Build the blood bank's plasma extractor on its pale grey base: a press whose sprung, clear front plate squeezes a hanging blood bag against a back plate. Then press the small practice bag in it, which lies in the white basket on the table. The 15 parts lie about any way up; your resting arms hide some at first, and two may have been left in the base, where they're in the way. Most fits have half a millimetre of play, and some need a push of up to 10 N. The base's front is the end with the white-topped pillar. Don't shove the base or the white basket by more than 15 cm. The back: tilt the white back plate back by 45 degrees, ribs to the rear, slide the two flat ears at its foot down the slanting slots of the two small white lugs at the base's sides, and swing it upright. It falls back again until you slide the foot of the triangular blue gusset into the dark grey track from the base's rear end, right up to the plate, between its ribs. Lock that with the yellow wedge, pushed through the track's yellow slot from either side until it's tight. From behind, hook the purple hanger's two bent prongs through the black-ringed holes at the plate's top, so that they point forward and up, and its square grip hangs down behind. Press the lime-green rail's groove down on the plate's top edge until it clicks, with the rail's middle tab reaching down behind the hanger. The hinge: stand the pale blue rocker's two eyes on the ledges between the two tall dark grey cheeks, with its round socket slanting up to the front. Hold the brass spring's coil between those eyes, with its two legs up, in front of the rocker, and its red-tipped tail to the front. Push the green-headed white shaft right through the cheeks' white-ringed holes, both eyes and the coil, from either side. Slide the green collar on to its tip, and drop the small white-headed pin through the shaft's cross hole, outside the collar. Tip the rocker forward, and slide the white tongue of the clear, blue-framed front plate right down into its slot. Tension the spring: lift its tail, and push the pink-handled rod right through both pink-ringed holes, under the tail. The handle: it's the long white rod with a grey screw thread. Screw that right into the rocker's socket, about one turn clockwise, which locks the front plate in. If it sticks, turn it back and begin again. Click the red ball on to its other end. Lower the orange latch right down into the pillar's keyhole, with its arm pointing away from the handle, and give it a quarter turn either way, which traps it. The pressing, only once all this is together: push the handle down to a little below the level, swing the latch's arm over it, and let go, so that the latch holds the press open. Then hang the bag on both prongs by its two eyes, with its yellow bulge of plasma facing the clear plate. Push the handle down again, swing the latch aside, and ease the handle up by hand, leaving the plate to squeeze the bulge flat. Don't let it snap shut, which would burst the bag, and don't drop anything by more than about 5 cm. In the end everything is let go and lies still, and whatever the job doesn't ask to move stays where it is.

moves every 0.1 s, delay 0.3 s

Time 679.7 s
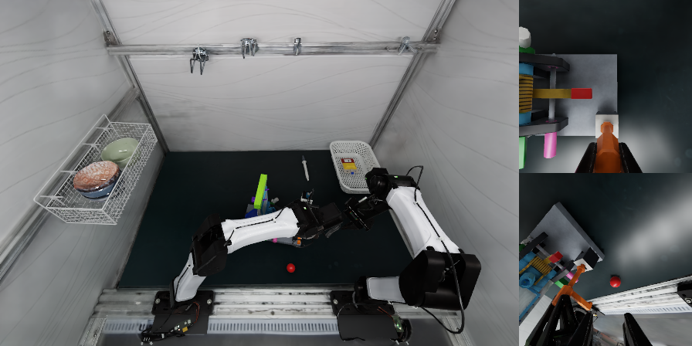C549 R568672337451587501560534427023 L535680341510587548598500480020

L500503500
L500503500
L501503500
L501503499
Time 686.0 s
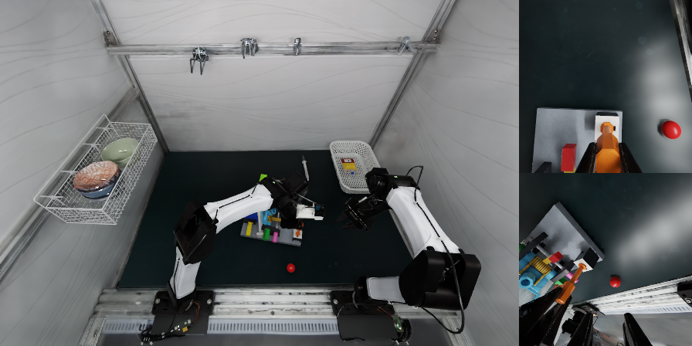C549 R568672337451587501560534427023 L536682341549587491483499401020

L501501498
L501501498
L501501498
hold
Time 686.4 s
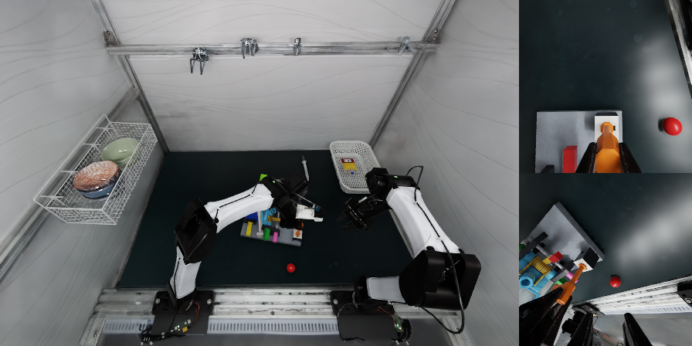C549 R568672337451587501560534427023 L536682341549587489478500403020

hold
hold
hold
L500501499500500500518
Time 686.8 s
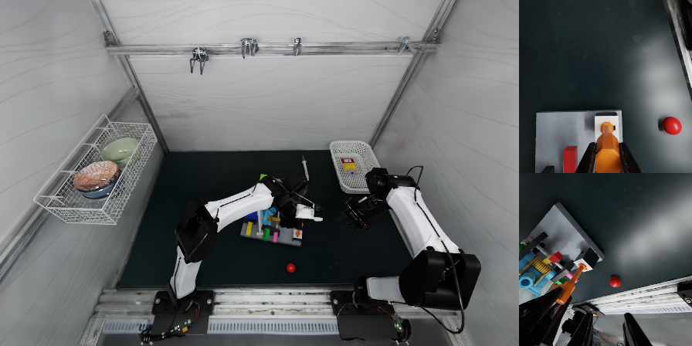C549 R568672337451587501560534427023 L536682341549586488477500403020

L500501500500500500518
L500501500500500500515
L498498502
L498496503
L498496503
L492486504
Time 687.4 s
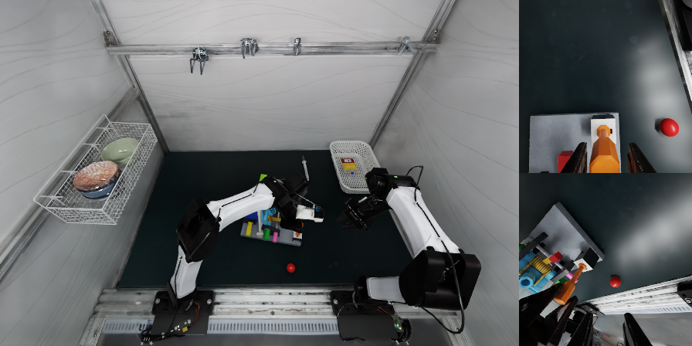C549 R568672337451587501560534427023 L536683340549586485476497403036

L486476505
L481465506
L479454508504500498500
L483458508504499497500
L488470505503500498500
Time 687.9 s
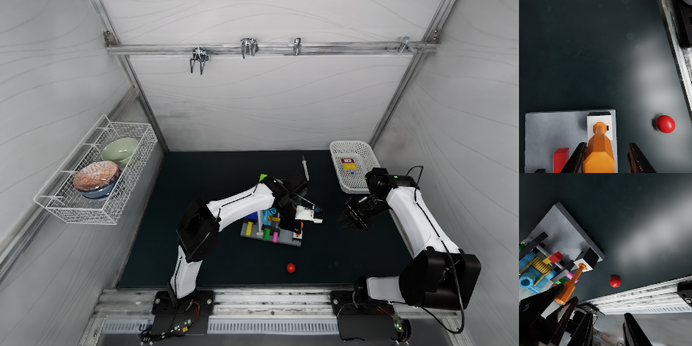C549 R568672337451587501560534427023 L535682339547587484476495403036

L493482501
L496488501
L497489502
L498489503502500498500
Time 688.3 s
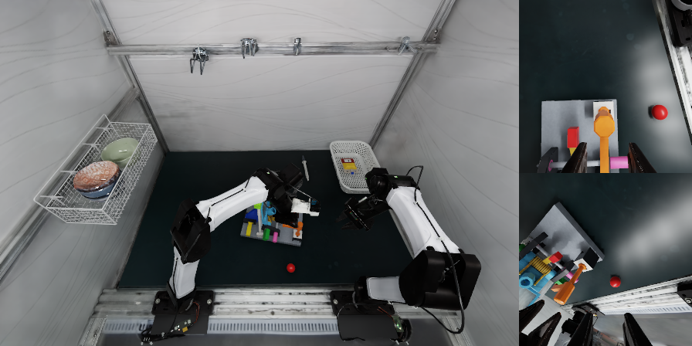C549 R568672337451587501560534427023 L531674341548587486476497403036

L499490503502500498500
L499491503502499498500
L500492502
L500494501
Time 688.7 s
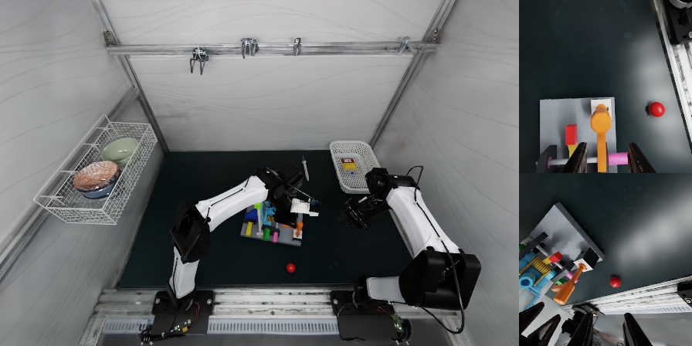C549 R568672337451587501560534427023 L530673341547587485476497403036

L500497501
hold
hold
hold
